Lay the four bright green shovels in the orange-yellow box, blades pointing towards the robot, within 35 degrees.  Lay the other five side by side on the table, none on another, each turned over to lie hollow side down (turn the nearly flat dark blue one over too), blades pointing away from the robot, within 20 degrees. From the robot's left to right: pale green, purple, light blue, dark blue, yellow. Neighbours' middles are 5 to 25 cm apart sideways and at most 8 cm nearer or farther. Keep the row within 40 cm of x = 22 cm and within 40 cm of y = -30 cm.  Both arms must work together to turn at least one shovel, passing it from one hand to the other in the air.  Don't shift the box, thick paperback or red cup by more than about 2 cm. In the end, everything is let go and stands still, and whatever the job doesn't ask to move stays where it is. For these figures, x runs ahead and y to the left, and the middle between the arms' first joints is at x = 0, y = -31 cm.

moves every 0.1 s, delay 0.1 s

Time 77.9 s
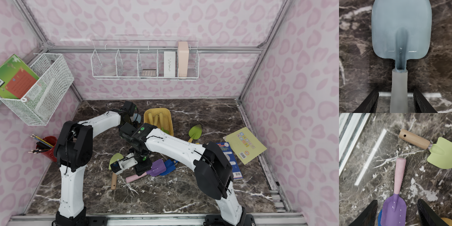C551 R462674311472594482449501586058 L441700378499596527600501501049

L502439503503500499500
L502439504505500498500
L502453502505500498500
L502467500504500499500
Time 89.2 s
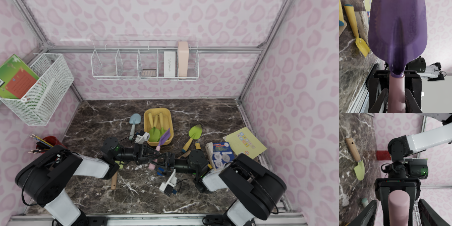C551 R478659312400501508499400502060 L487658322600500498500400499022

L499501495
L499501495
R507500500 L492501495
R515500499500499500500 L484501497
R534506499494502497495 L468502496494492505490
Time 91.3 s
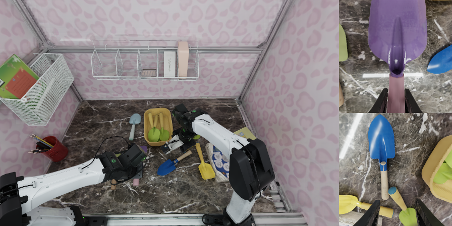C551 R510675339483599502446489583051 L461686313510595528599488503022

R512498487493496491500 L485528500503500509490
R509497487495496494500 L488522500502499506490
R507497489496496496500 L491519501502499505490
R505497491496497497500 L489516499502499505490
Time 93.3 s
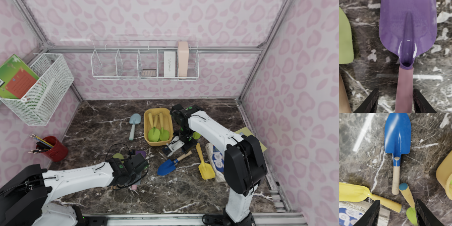C551 R514674335494600494442501582051 L455693311497596528600503501048

L503452501
L497474496
L496488495
L499491497
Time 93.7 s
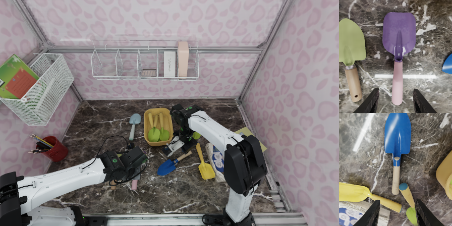C551 R514674335494600494442501582051 L455684312499596530600501501048

L503490500
L505489502502499497500
L506489503502499497500
L506490503502499497500
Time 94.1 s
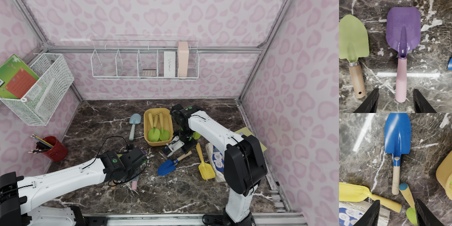C551 R514674335494600494442501582051 L454683311497596528600503501048

L505492503502499497500
L502496501
hold
hold
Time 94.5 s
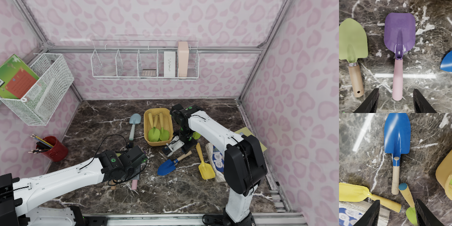C551 R514674336494600494442501582051 L456681311499595530600500502048

hold
R500509499
R500517498500502500500
R498535499500504501500
R497550498500505501500
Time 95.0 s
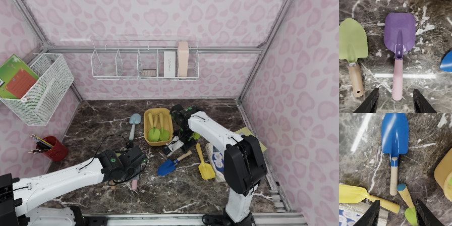C551 R513678336493600495443500582051 L456681311499595530600500502048

R496552501501505501500
R495547503503503502500
R495535504503502503500
R497528503502502502500
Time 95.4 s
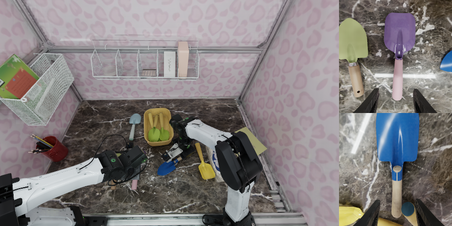C551 R513693335494600495445501584051 L456681311499595530600500502048

R499524500
R502522495498501500500
R503516493
R502510494
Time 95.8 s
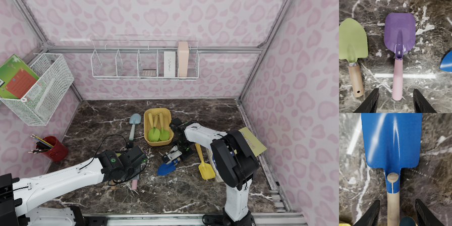C551 R513698336493600496445500584051 L456681311499595530600500502048

R502506494
R503505493
R503505493
R503504493
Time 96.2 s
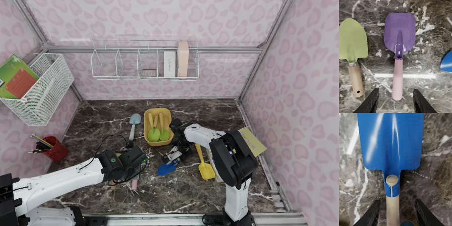C551 R513699335493600495445500584051 L456681311499595530600500502048

R501501496
R500500498
hold
hold
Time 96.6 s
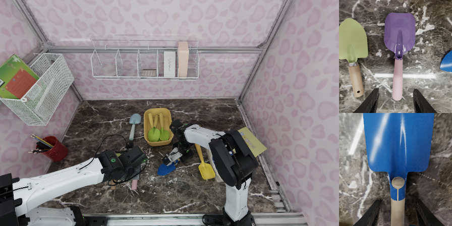C551 R513700335494600495446501584051 L456681311499595530600500502048

R500499499500501500460
R500499500500501500460
R500499500500500500467
R500499500500500500483
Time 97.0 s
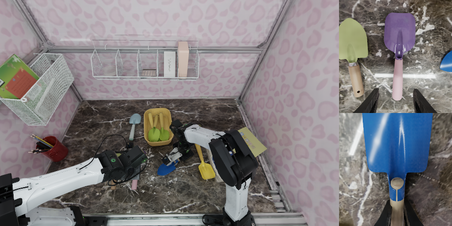C551 R513700334493600494446501584017 L456681311499595530600500502048

R500499500500500500483
R500499500500500500483
R502493498
R504486496
R509468491501502501490
R513450487502505502490
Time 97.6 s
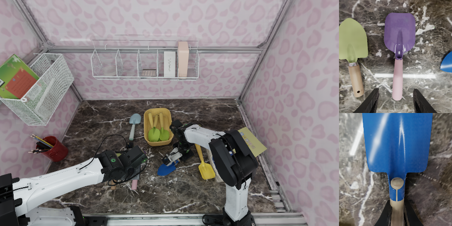C551 R514699334494600494446502584017 L456681311499595530600500502048

R507445491503522510490
R501451496503539516490
R495465501500551522490
R489473505498555526490
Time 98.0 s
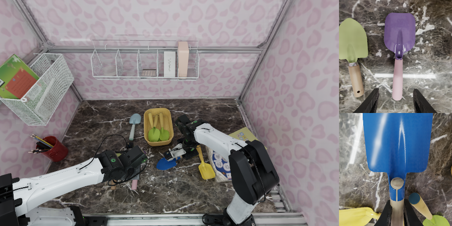C551 R516685331484599500466494594017 L456681311499595530600500502048

R484475511498554530490
R482473516499552532490
R481471518498550534490 L503499501500498496500
R480470520497548535490 L505497502499496492500
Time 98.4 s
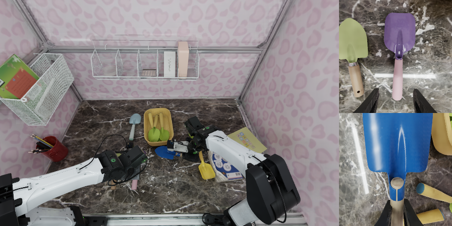C551 R515681330465593509519498598017 L456681311499595530600500502048

R480468521495545537490 L518491507498491476500
R480467522494543539490 L530484510497486462500
R480464523492541542490 L540475514498485448507
R480462523491538543490 L546470514498487441507
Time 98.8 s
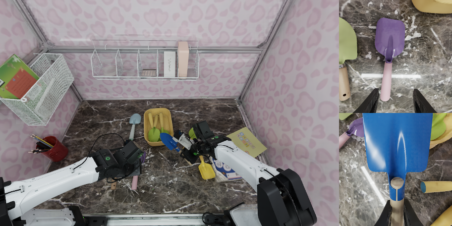C551 R513678331447582521559519578017 L460678315517593531597478511049

R480458524490535545490 L546468514499492438508
R480455524489532546490 L546464515501497438500
R481453523487528548490 L546460514503504438506
R482451523486524549490 L547454513506510438500
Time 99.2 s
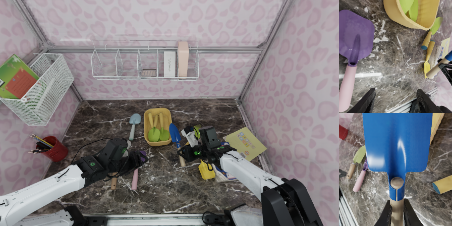C551 R509674332430565531570555545017 L469673319559573536570432524059

R483449522483519549490 L546450511510519441507
R483446520482515549490 L545448508513526444505
R484451518482510545490 L540451506514530451506
R486457515482506540490 L536454504516533457500
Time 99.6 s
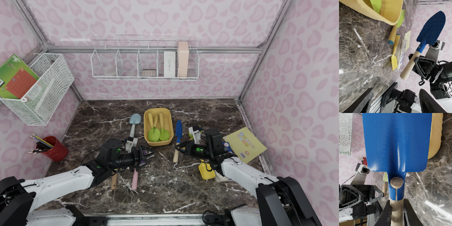C551 R506669335416541535547588509017 L481668325589536529531407519066

R490464513489503530490 L526461502516528467500
R494469512496502521490 L519464502516522476500
R497472510503501514490 L509462496515515483500
R498475508507500509490 L503470493512510489500
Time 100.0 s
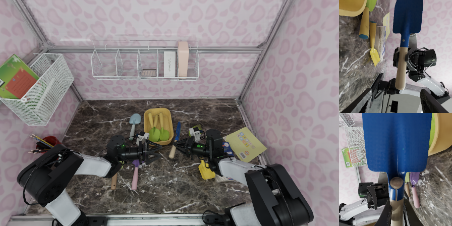C551 R503665337409526533522596486017 L489664329599509511508401510069

R499478508509500506490 L498484493507506494500
R500481507510500504490 L497492494505504497500
R500483507511501503490 L497495495504503497500
R501484507511501502490 L497496496503503498500
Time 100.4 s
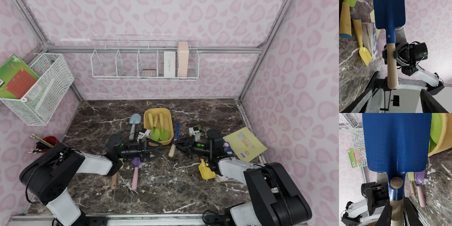C551 R502663337408522532518597484017 L490659328600502507502400503069

R500486507510501502490 L497498497502502498500
R500489506508501501490 L498501497
R500491504506501501490 L499502498
R500494503504501500490 L499503498
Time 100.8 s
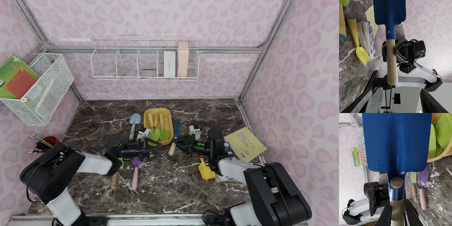C551 R502661338408519534516598490017 L490657328600500505500400500069

R500497502 L499504499
R501498502 L499504499
R501499502 L499503500
hold
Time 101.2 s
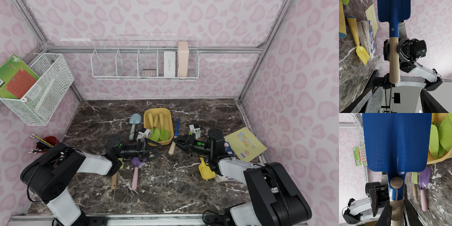C551 R502660339408518534516598492017 L489658327600500504500400501069

hold
hold
hold
hold
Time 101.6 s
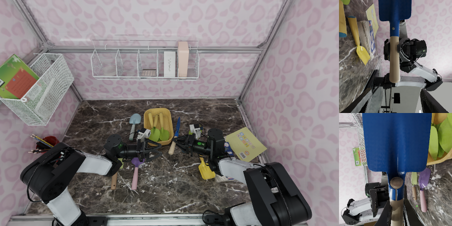C551 R503660339408518535516598492017 L489658327600500505500400501069

L507502501
L515502501499501499500
L527503503498501499500
L537499506499500498500
L537492506502499497500
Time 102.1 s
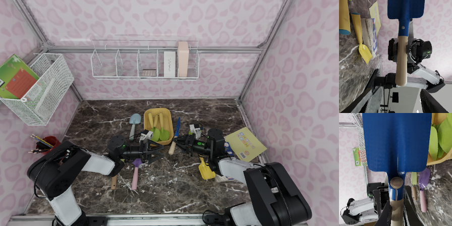C551 R503660339408518535516598492017 L495662327600501502501400506069

L531489506503499497500
R500498500 L519491506502498497500
L511492506502498498500
L506494505502498498500
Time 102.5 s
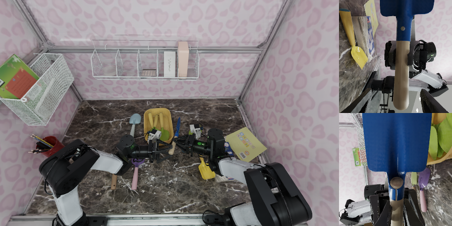C551 R503660339408518535516598492017 L501661327600500502500400505069

L505492504502499498500
L505492503502499498460
L506492503502499498460
L505493502502500498460
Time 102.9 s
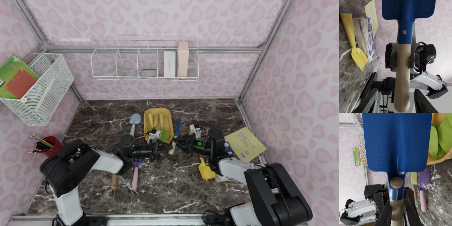C551 R503660339408518535517598492017 L502660328600499504499400504030

L504496501501500499471
R499498500 L501500500500500500480
R498498500 L501500500500500500480
R498498500 L501500500501500500480
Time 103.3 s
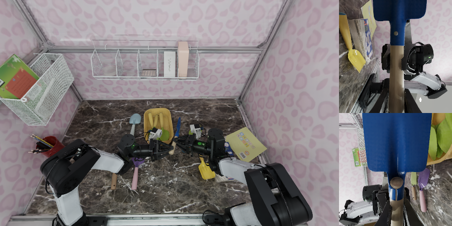C551 R503660339408519536517598492017 L503659328600498504498400503021

R499498500
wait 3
R499499500501499501540
R499499500501500501540
R499500500500500500536
R500505498498500500507 L498497501
R501507497497500499500 L498496502
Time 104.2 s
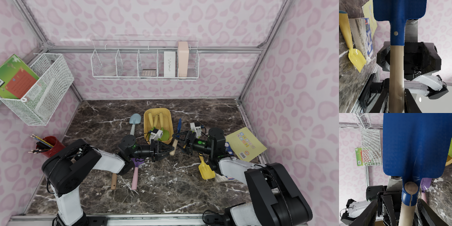C551 R503658340408516536515599495060 L503660328600499503499400504021

R501507497497500499500 L498497501
R501507497497500499500 L498497501
R501507497497500499500 L499497500
R507506495497499499500 L491497500
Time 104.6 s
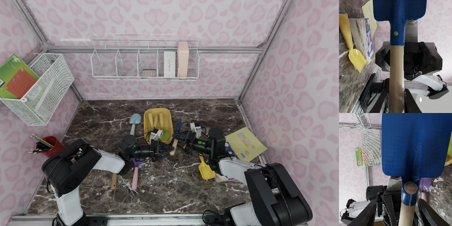C551 R503658340408516536515599495060 L503660328600499503499400504021

R514504492497499499500 L483497499
R531506487493502496500 L477498490492496507490
R546509484489506493500 L475498477484492515490
R544521490478513482500 L485497462479490526490
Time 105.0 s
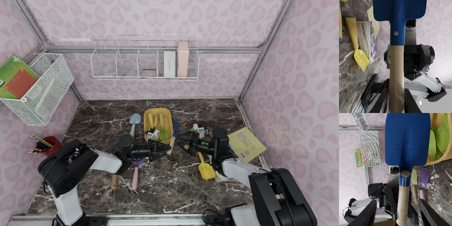C551 R511657339410520540517598490060 L498660327600505507504401510021

R535536495467518472500 L496504456477488535490
R523543502461517462500 L501522450478489547490
R522544505461516455500 L500538450479489556490
R524545503462511448500 L492551456487490565490
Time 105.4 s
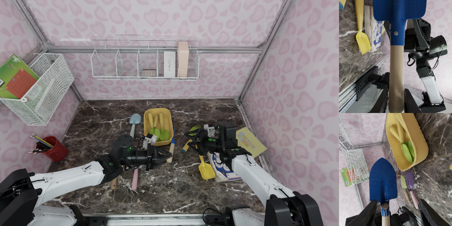C551 R518659342424547545534588467060 L501651314596527511524405521021

R528547499463507444500 L484555458494493570490
R532542497466501441496 L476560466503496572490
R535536495469497440500 L469569476509499573490
R529528498475493446500 L464575485515501570490
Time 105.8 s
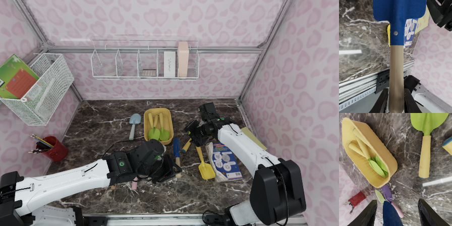C551 R519667350464590525569544442057 L509660300562577512574437522021

R523522500479491453500 L465569490519505567490
R518517499485491465500 L480560492520508553490
R515513498489493474500 L495553492519510541490
R516509492491496482500 L489551495514507529490
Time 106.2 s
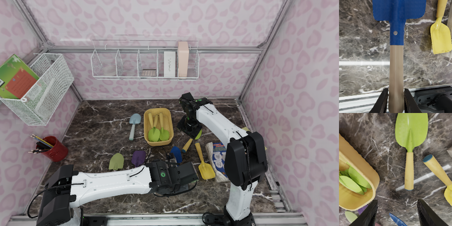C551 R519672355492599513582514445057 L510678295522595521597476509021

R515506491493498487500 L482549499510504523490
R513505491494498491500 L476538504507501516490
R510505492495498493500 L477532506505499512490
R508505493496498494500 L478529504504498510490
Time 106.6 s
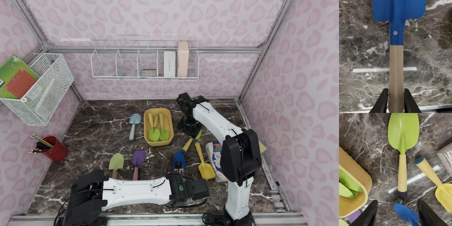C551 R521672354499600510584506446057 L511691292508596527600491500021

R508505494496499494500 L480527503503498509490
R506505495497499495500 L479525503503498510490
R504504497497499496500 L478523503503498510490
R502502498 L479519503503498510490
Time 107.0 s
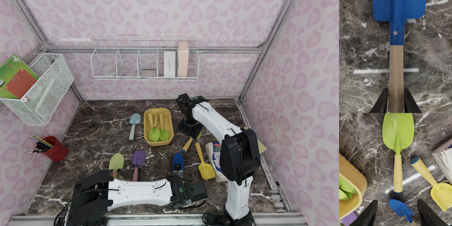C551 R523673353504600507585500447057 L510696293507596528600493500021

L479516502502498509490
L479514502502498509490
L479513502502498509490
L478513502502498510490
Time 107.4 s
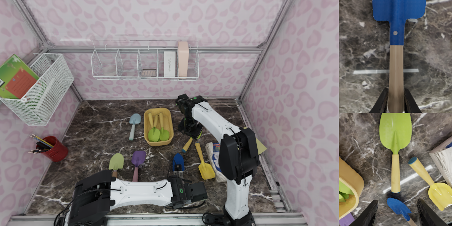C551 R523673353505600506585498447057 L510697293507596528600492500021

L478512502502498510490
L480511501502498509529
L485508501501499507529
L491503500501499504524
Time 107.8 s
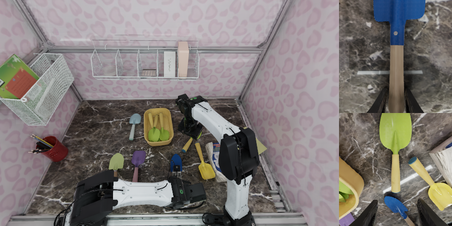C551 R523673353505600506585498447057 L507699293502595530600498500036

L495502499
L497494498
L499487497
L499464499
